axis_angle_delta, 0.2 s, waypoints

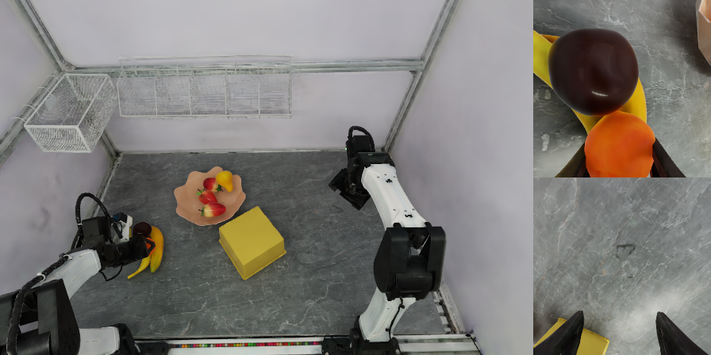R 399 -307 165, 31 0 -95, -65 -73 -21, 66. L 293 323 52, 52 -24 -82, 16 -92 37, 46. Camera -116 -58 892, 63 -1 -77, -2 -100 -1

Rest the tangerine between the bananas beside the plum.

right position: 0.0 0.0 0.0; rotation: 0.26 -0.08 0.96 0.1
left position: 0.0 0.0 0.0; rotation: 0.34 0.51 0.79 0.2; gripper: 4.5
